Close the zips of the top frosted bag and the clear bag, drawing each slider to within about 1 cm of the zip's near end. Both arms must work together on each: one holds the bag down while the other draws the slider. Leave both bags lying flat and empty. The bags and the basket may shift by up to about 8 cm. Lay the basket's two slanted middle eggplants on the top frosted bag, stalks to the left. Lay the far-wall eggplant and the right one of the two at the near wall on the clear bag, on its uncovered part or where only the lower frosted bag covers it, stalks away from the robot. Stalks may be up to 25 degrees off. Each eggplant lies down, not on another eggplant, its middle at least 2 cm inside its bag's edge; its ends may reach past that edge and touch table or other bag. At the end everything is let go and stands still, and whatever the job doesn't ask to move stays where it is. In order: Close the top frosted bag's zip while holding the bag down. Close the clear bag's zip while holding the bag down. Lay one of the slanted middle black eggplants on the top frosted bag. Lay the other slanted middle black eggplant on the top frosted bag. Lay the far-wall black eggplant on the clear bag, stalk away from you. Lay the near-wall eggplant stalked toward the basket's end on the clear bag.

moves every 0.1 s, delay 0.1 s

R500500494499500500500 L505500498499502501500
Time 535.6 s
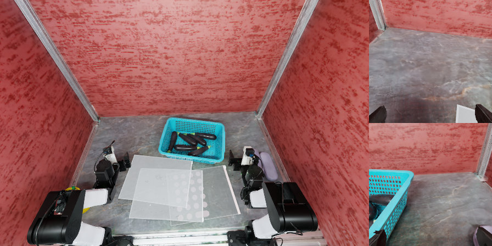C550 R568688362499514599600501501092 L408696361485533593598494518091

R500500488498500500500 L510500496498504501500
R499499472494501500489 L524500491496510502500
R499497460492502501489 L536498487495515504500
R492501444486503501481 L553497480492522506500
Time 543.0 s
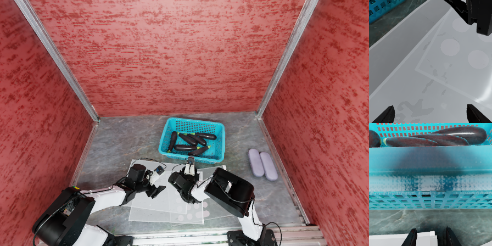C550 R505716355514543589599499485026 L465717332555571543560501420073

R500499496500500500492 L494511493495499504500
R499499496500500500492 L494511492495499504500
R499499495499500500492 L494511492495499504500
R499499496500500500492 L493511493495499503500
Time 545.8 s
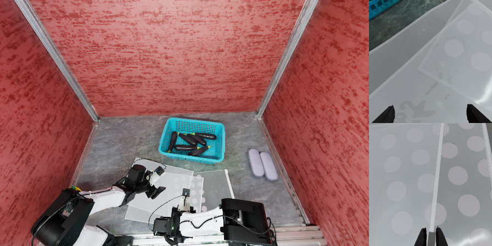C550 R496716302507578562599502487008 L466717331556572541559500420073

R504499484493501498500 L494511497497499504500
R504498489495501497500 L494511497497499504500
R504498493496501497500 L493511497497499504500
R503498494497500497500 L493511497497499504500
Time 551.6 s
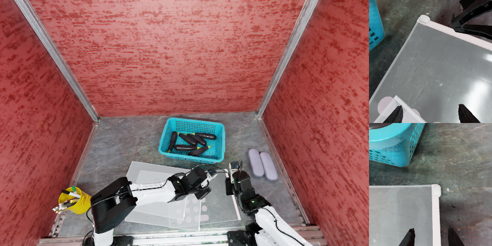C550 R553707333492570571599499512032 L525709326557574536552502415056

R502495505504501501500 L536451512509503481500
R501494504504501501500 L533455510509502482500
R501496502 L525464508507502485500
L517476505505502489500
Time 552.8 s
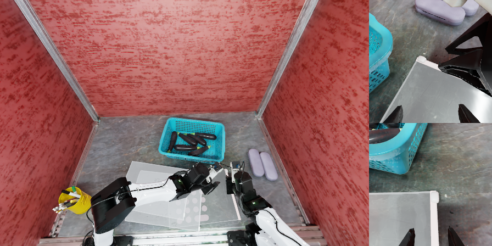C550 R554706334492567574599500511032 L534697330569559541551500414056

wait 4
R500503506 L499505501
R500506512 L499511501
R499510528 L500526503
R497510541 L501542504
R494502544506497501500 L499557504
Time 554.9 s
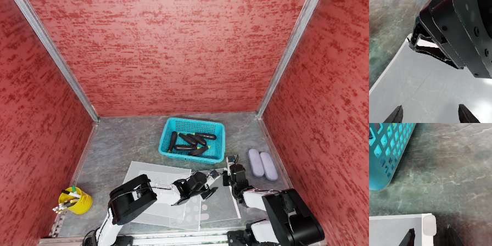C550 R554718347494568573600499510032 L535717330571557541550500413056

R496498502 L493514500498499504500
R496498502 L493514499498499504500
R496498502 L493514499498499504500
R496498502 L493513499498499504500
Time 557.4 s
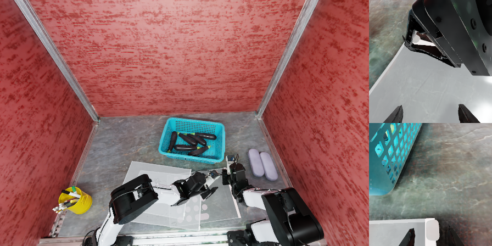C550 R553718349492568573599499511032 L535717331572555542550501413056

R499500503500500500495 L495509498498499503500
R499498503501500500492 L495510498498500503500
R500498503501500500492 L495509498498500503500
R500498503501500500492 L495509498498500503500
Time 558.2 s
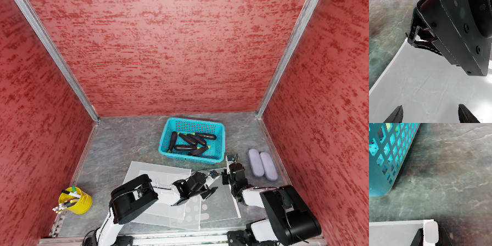C550 R553718349493567574599499511013 L535717331572555542550501413056

R498499501500500501494 L495509498498500503500
R499499501500500501495 L495509498498500503500
R499499501500500501495 L495509497498500503500
R500499496498500501506 L495509498498500503500
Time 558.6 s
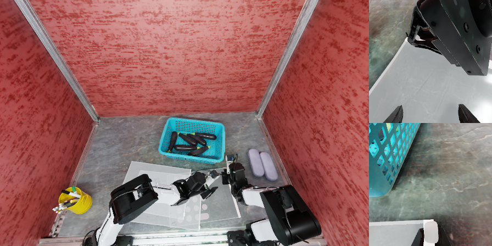C550 R553718349493568573599498511013 L535717331572555542550501413056

R500499491496500501500 L495509497498500503500
R501500476490500500500 L495509497498500503500
R502500463484500500500 L495509497498499503500
R503502450479500499500 L495509497498499503500
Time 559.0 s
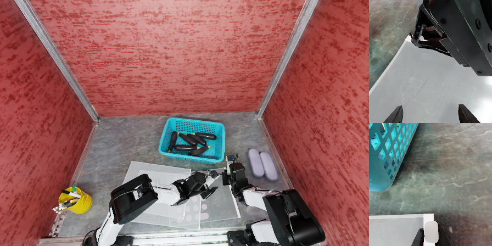C550 R554717345493572569599498511013 L535717331572555542550501413056

R504503444476501499500 L495510497498500503500
R504504440473501499500 L495510497498499504500
R505505437471501499500 L495510497498499504500
R505506434470501499500 L495510497498499504500
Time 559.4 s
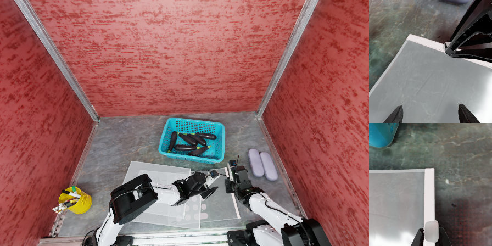C550 R556716331495585553599498512013 L535717331572555542550501413056

R505507430468501498500 L494511497498499504500
R505507427467501498500 L494511497498499504500
R506508424466501498500 L494511497498499504500
R506508423466501498500 L494511497498499504500
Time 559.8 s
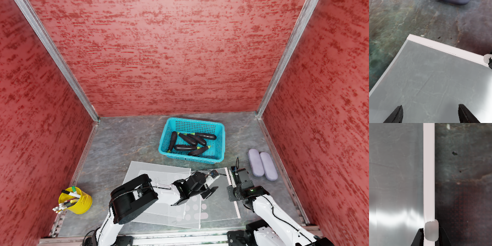C550 R557716317497594533599499512013 L535717331572555542550501413056

R506507423467501498500 L494511497498499504500
R506506431470500498500 L494511497498499504500
R506505438473500498500 L494511497498499504500
R506504448477500498500 L494511497498499504500
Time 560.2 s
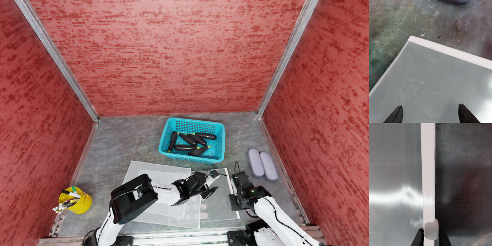C550 R558717303498599513599500511013 L535717331572555542550501413056

R506503455480500497500 L495510497498499504500
R506502463484499497500 L495510497498499504500
R505502469487499497500 L495510497498499503500
R505502473489499498500 L495510497498499504500
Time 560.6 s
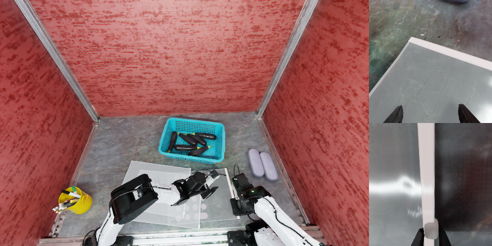C550 R559717298499600505599500511013 L535717331572555542550501413056

R505502476490499498500 L495510497498499504500
R505502478491499498500 L495510497498499503500
R505502478491499498500 L495510497498499503500
R504502480492499498500 L495510497498499504500
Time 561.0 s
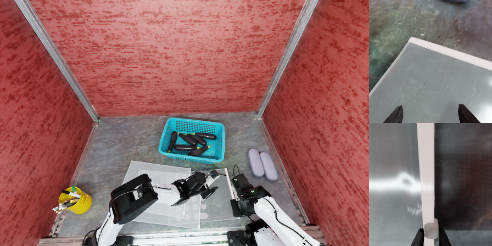C550 R559717296499600502599500511013 L535717331572555542550501413056

R504502483493499498500 L495510497498499504500
R504502486494499498500 L495510497498499503500
R503502490496499499500 L495510497498499503500
R503502492496499499500 L495510497498499503500
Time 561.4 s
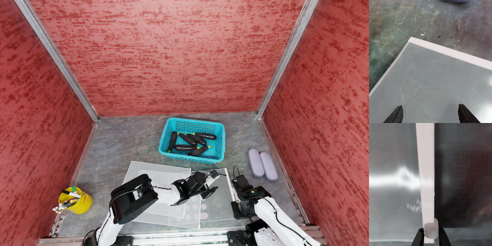C550 R559717294500600499599500511013 L535717331572555542550501413056

R503502492496499499500 L495510497498499503500
R503502492496499499500 L495510497498499504500
R503502492497499499500 L495510497498499504500
R502502492497499499500 L495510497498499504500
R502502492497499499500 L495510497498499503500
R502502493497500499500 L495510497498499504500
R502502493497500499500 L494510497498499504500
R502501494497500499500 L494510498498499504500
R502501494 L494510498498499503500
R502500495 L494510498498499504500
R502500495 L494510498498499504500
R502500496 L494510499498498504500
R501500496 L494510499498498504500
R501500496 L494510499498498504500
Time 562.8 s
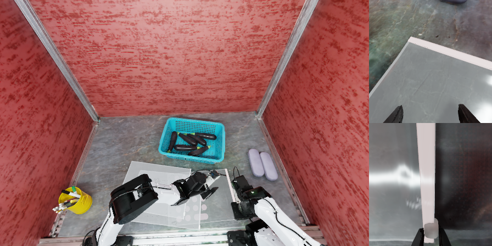C550 R560717293501600498599500511013 L535717330573555540548500412056

R501500497 L494510499498498504500
R501500497 L494510499498498504500
R501500497 L494510499498498504500
R501500497 L494510499498498504500
R501500497 L494510500498498504500
R501500497 L494510500498498504500
R501500497 L493510500498498504500
R501500497 L494510500499498504500
R501500497 L493510500499498504500
R501500498 L493510500499498504500
R501500499499500500523 L493510500499498504500
R500500500500500500523 L493510500499498504500
R498499507503501501515 L494503500499498503500
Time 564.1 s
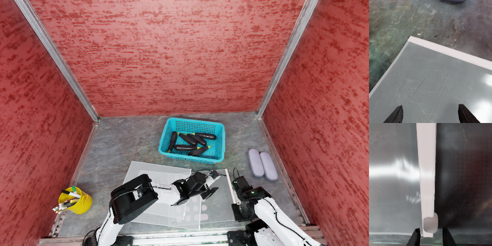C550 R562718286503599487599498514035 L535717330573555540548500412056

R493498527512502503500 L494497500499498503500
R493492531513503503500 L495478500499498503500
R493486533513503503500 L496459500499499502500
R493469538513502502500 L499438500
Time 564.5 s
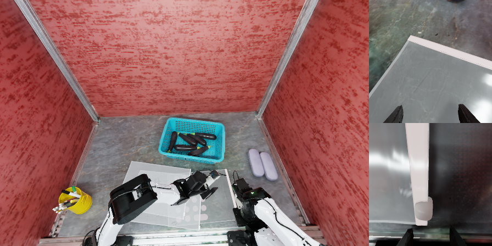C550 R561718286503599486599499516035 L533717330570561539549500413056

R493453544513502502500 L507417502503500495500
R491437554514501502500 L508409504505499490500
R490431561515499502500 L509401507509498484500
R485434576517494502500 L495405511511493481500
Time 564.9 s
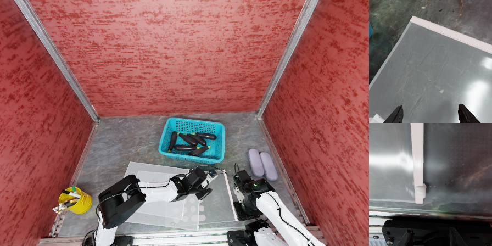C550 R560701292502599486598500518035 L525713327559573534550499413056

R481440586518491502500 L480414513512489480500
R476455596519489501500 L459425512511484481500
R472466603521487502500 L448431513512481482500
R467479608523485503506 L445430516513480482500
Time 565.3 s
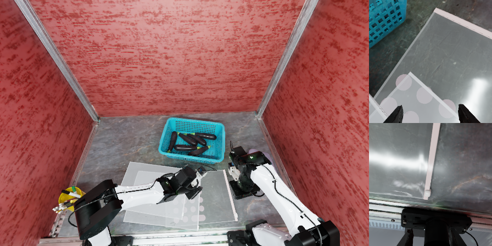C550 R554686310504599486596500529035 L506707325552575541562501421056

R464486612524484503506 L445428518514479481500
R461490616526483504506 L444430519514479481500
R459491621528483505500 L442435518514478483500
R458492623528483506500 L440440517514479485500
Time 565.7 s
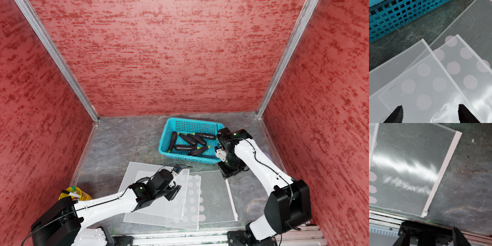C550 R545685332506599489589500547043 L480701325541574553578502438056

R457491623528483506500 L439444516514479486500
R456493622528482506505 L436448515514480487500
R457496619527482505505 L435450515514480489500
R460503612525483505500 L434452514514481490500
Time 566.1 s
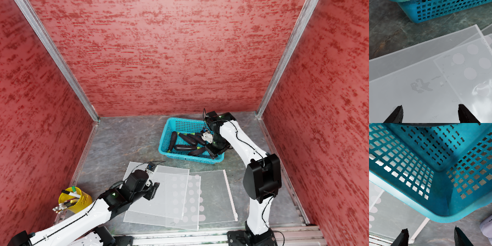C550 R533686359504600499578498562047 L452696325525574562592502461056

R463510605523485505500 L435454513514484492500
R471520586520489504500 L436457512514486493500
R478527571519492504500 L438458512514489495500
R485522553518496504500 L449459514516493497500
